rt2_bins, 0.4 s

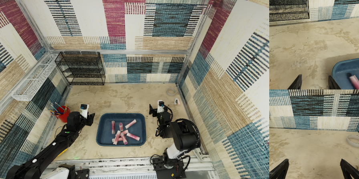R 376 -305 131, 99 2 -12, 2 -100 -4, 94. L 350 195 150, 82 -30 -50, -34 -94 0, 47. Camera -116 -48 911, 65 -10 -75, -14 -99 2

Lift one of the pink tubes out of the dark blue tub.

0 128 128 128 128 128 128 0 113 99 137 140 144 96 131
